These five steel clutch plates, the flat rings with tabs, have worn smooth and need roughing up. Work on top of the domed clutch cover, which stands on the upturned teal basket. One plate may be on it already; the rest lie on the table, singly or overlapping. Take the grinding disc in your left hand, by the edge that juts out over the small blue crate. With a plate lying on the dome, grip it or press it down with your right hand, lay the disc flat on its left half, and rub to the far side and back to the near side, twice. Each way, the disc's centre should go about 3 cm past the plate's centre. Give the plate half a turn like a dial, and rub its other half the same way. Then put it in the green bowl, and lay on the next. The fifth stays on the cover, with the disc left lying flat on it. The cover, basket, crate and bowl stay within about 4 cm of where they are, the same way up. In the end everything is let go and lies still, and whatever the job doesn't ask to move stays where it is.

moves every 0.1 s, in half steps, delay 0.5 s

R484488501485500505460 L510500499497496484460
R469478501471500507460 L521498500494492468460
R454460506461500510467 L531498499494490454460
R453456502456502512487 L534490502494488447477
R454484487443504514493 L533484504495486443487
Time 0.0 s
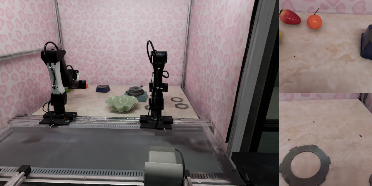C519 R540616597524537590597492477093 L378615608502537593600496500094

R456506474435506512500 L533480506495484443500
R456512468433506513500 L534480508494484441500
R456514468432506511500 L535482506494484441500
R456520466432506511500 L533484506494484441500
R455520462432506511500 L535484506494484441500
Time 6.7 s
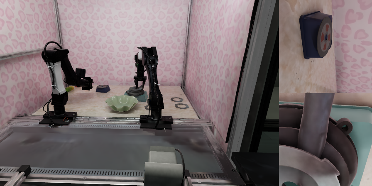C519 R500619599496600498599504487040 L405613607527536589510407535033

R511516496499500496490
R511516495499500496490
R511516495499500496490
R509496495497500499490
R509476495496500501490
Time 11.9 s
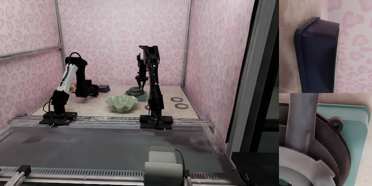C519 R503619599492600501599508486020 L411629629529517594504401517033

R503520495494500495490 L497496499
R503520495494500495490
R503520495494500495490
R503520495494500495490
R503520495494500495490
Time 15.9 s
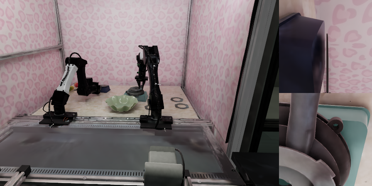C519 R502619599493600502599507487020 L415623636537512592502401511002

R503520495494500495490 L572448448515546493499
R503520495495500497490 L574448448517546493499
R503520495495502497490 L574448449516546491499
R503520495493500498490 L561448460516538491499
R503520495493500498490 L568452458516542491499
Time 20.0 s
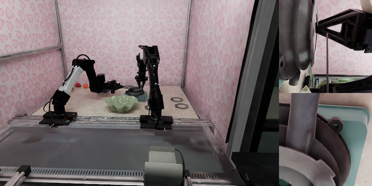C519 R502619599493600502599507487020 L470613594599499486500400504002

R503518495495502497490
R503518495495500497490
R503518495493500498490
R503518495493500498490
R503518495495500497490
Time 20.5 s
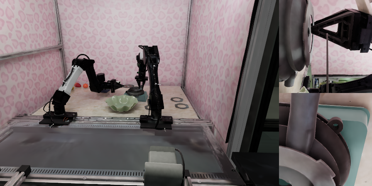C519 R502619599493600502599507487020 L470612595599498486499400503002

R501518496495500497490
R501518496495500497490
R503518495493502498490
R503518495495500497490
R503518495495500497490 L513516494
R503518495493500498490 L524526490499498498499
R503518495493502498490 L526528490
R501518496495500497490 L523540495
R501518496495500497490 L516550503496494501499
R503518495495500497490 L511554507495492504499
R503518495495502497490 L508550506495494504499
R503518495493502498490 L508542506497494503499
R503518495493502498490 L504542507
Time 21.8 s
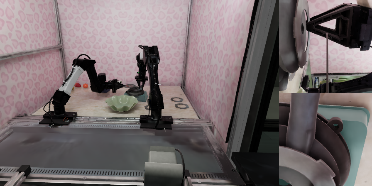C519 R503619599493600502599507487020 L473611592599497484497400501002

R501518496495500497490 L502546508499496504499
R503518495493500498490 L502548508500496506499
R503518495493502498490 L502550506500498506499
R501518496495500497490 L502546506498498507499
R501518496495500497490 L502544506495498506499
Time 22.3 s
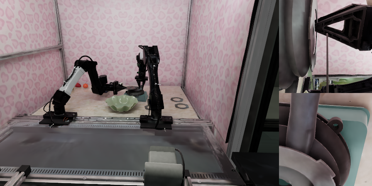C519 R503619599493600502599507487020 L475615591599497485498400503002

R503518495493502498490 L501542504495498506499
R503518495493502498490 L499540504495498506499
R503518495495500497490 L499540503495498506499
R503518495493500498490 L499540503495498506499
R501518496493502498490 L499536503495498504499
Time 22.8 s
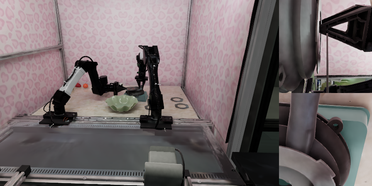C519 R503619599493600502599507487020 L475616592599498485498400501002

R503518495495502497490 L499526503495498504499
R503518495493502498490 L499524503493498504499
R501518496495500497490 L498522501491498505499
R503518495493500498490 L498522501489498505499
R503518495495500497490 L498522501489498505499
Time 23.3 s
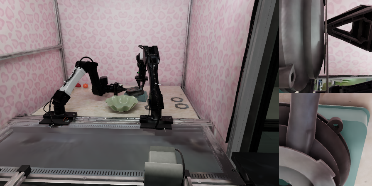C519 R503619599493600502599507487020 L476618592599499485499400500002

R503518495495500497490 L498520501489498505499
R501518496493500498490 L497506524496484499499
R501518496493500498490 L493492546503472495499
R503518495493500498490 L494494569499456496499
R503518495493500498490 L499498582495448497499
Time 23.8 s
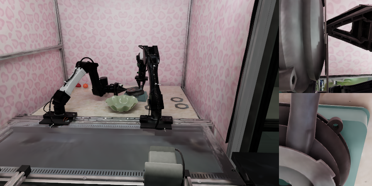C519 R503619599493600502599507487020 L476619592599498485498400498002

R501518496493500498490 L498498589495442497499
R503518495493500498490 L498500589495438497499
R503518495493500498490 L499500571495448497499
R501518496493500498490 L499500557495458497499
R503518495493500498490 L497500539493470498499
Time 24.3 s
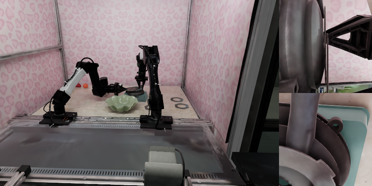C519 R503619599494600502599507487020 L476619596600497495497400498002

R501518496493498498490 L496498528491480497499
R501518496493498498490 L495500497491502499499
R503518495493498498490 L495502470494524500499
R501518496493498498490 L493504445497542503499
R501518496493498498490 L493504425499556504499
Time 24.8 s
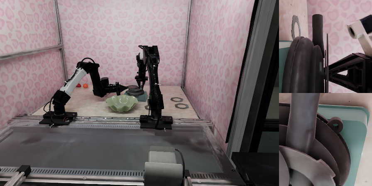C519 R503619599494600503599507486020 L478618607598496522496400499002

R501518496493498498490 L493504406503564503499
R501518496493498498490 L494504393505568503499
R503518495493500498490 L492502395505564503499
R503518497493500498490 L491500398507562502499
R501518497495500497490 L489498419507548502499
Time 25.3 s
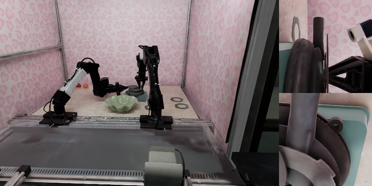C519 R503619599494600502599507486020 L477618606598496520495400502002

R501518497495498497490 L490498436508538500499
R501518497495498497490 L491494452510526499499
R501518497493500498490 L492492463514520498499
R501518497493500498490 L494494494508502498499
R501518497495500497490 L494496521506488498499
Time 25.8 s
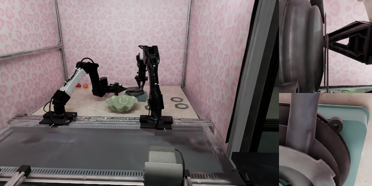C519 R503619599494600502599507486020 L476618595600496492496400501002

R501518497495498497490 L495496544502472499499
R501518497 L495496564499460498499
R501518496493498498490 L499496578497450499499
R501518496493500498490 L498496587496442499499
R503518495493498498490 L499498584496442499499
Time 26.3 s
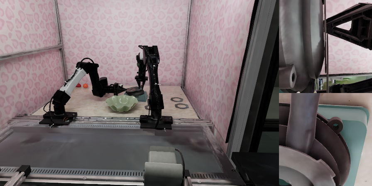C519 R503619599494600502599506486020 L476619592599497484496400498002

R503518495493498498490 L500498580496442499499
R501518496493498498490 L498498561496454499499
R501518496493498498490 L496498547496466499499
R503518495493498498490 L494498533494476500499
R501518496493498498490 L493498525491482499499
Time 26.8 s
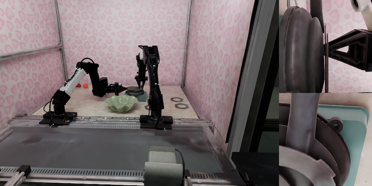C519 R503619599494600503599506486020 L477619600600496504496400498002

R500518494493498498490 L495500497492504500499
R501518496494498500490 L495502470492524502499
R501518496494498500490 L495504445497540503499
R501518496493498498490 L493504423497554505499
R501518496493498498490 L493504406501564504499
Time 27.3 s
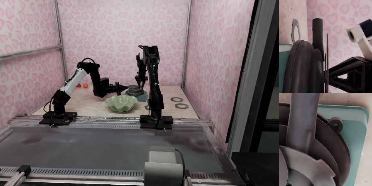C519 R503619599494600503599506485020 L478618607597495524495400499002

R501518496493498498490 L494504395502568506499
R501518496494498500490 L495502409501556504499
R501518496494498500490 L494500414503552503499
R501518496494498500490 L491500419505548503499
R501518496494498500490 L491498430503542503499
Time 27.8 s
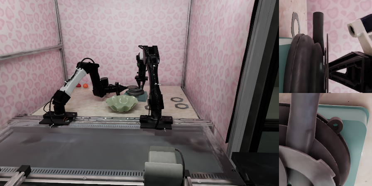C519 R503619599494600503599506485020 L477618605599495515495400501002

R501518496494498500490 L492498442504534501499
R501518496494498500490 L491496452504526501499
R501518496494498500490 L494494460508522500499
R501518496494498500490 L493492464512518498499
R501518496494498500490 L497476478504510499499
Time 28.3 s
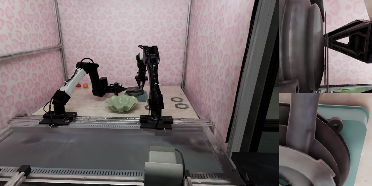C519 R503619599494600502599506486020 L476619595600496492496400500002

R501518496494498500490 L503462489494502502499
R501518496494498500490 L503462491492502502499
R501518496494498500490 L501464489494502502499
R501518496494498500490 L501466489
R501518496494498500490 L501466489
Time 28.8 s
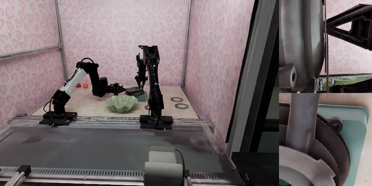C519 R503619599494600502599506486020 L476619592599497485497400499002

R501518496494498500490 L501466489
R501518496494498500490 L501466489
R501518496494498500490 L501468489
R501518496494498500490 L500472492507504496499
R501518496494498500490 L501474496509504495499
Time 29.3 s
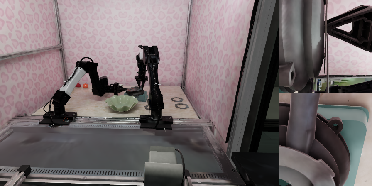C519 R503619599494600502599506486020 L476618592599498485498400502002

R501518496494498500490 L501474497511504495499
R501518496494498500490 L500478500511502495499
R501518496494498500490 L500482500509502495499
R501518496494498500490 L501488502507500496499
R501518496494498500490 L501492502507500496499
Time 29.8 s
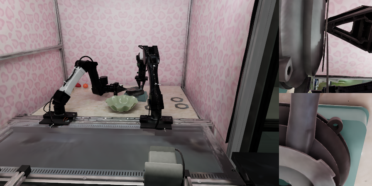C519 R503619599494600502599506486020 L476617591599500485500400506002

R501518496494498500490 L501494504505500496499
R501518496494498500490 L501496504
R501518496494498500490 L501498504
R501518496494498500490
R501518496494498500490 L501504502
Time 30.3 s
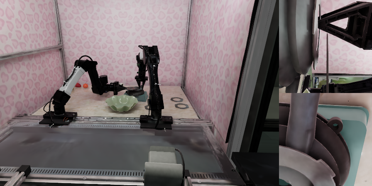C519 R503619599494600502599506486020 L476615590599499484499400504002

R501518496494498500490 L499506503
R501518496494498500490 L499506503
R501518496494498500490 L499506503
R501518496494498500490 L500506500
R501518496494498500490 L500506500
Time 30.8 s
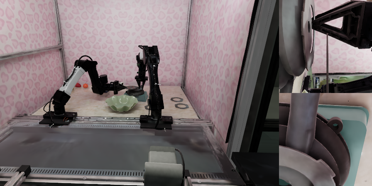C519 R503619599494600502599506486020 L476614590599497483497400501002

R501518496494498500490 L500508500
R501500497494498500490 L473498513
R500484500494498500490 L447488525495502504499
R500484500494498500490 L452488521497502503499
R501474502496492499490 L439488532
R501464502498486501490 L436486530499498503499
R499462504501484502490 L444484522
R497460509503474503490 L436486529498498501499
R497462511503462503490 L430488530498498501499
R496466514503464503490 L443490524
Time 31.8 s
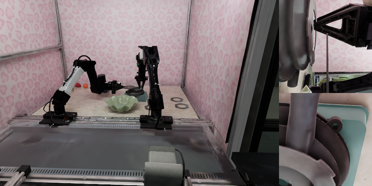C519 R503619599495600500599505486020 L470614594599498483498400502002

R496474514501456504490 L462492514
R496478514501450504490 L485494500
R495480516501442504490 L497496497
R493480517501440504490 L501496496
R492478515501438504490
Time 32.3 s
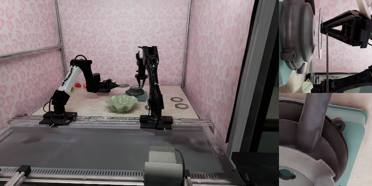C519 R503615600496600499600504498020 L458613601599498486498400503002

R490478514501436504490
R489478512501436504490
R487480511501436504490
R486480509499436504490
R486480509499436504490
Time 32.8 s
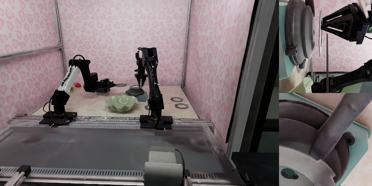C519 R502615603496600497596504526020 L454612602599498486498400502002

R484480509499436504490
R485480505499436504490
R482480503501436504490
R484478501504436505490
R482484502501436504490
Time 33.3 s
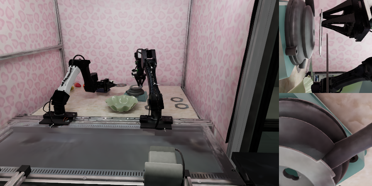C519 R500615606498600496581504559020 L454612602599498486498400503002

R482490503501436504490
R481498506501436504490
R484504501499436503490
R485504500499446504490
R487502504499456504490
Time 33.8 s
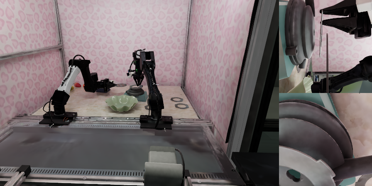C519 R497615608499600496554504584020 L455612602599498486498400503002

R491494505501472504523
R495490504501482504523
R496486501501490504516
R497488499501494504500
R497488499501494504500
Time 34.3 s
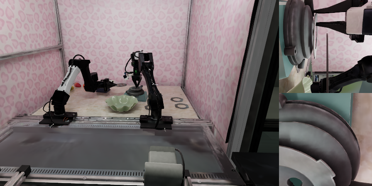C519 R495618608500600495522505597020 L455612602599498485498400503002

R497488499501496504500
R497458499506496505500
R497428499511498503500
R498420501514500504500
R499434496509548503500
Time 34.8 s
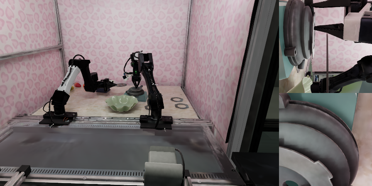C519 R494619609501600495514505599041 L455612602599498485498400503002

R501452491505596503500
R502458493505636503500
R501462496505658503500
R501462497507670502500
R500462500507676502500
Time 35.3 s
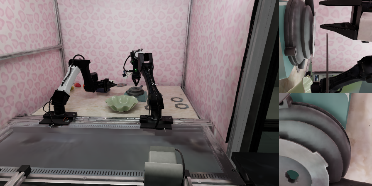C519 R493614610500600498513502599041 L455612602599498485498400503002

R500464500507678502500
R501464502507678502500
R501466502507680502500
R499468503508680504500
R499472503508680504500
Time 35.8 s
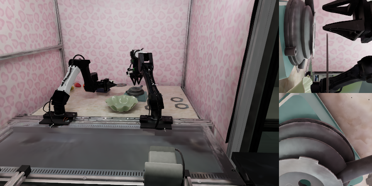C519 R493613609500600497579502562041 L455612602599498485498400503002

R499472503508680504500
R499472503508680504500
R499472503508680504500
R495472477508636504500
R495472458505592503500
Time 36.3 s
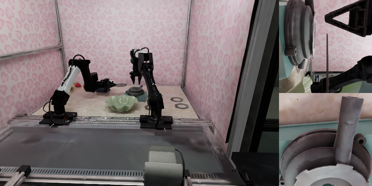C519 R493612609500600498593499464041 L455612602599498485498400503002

R492468448508556504500
R488456468516536505500
R489460478516526505500
R493468483514518504500
R496474487511514503500
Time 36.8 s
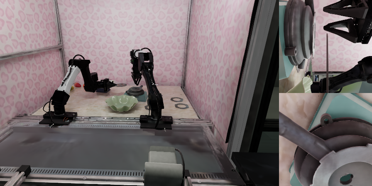C519 R494613607502600495525495403041 L455612602599498485498400503002

R497476490509512503500
R498472492509510503500
R497472490509510503500
R497472484509510503500
R497470482509510503500
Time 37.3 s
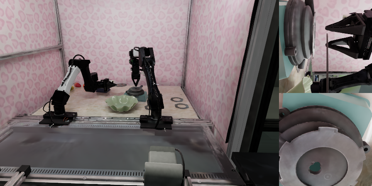C519 R493612598502600495508495400041 L455612602599498485498400503002

R498470488509510503500
R499470496509508503500
R500474500509508503500
R500476500508506504500
R502476499508506504500
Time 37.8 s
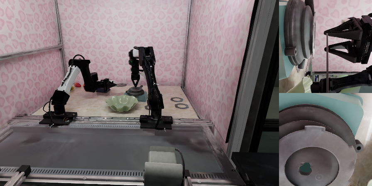C519 R492612595502600495505495400041 L455612602599498485498400503002

R502474499508506504500
R502476499507504502500
R503484501505504503500
R501496502
R500504500
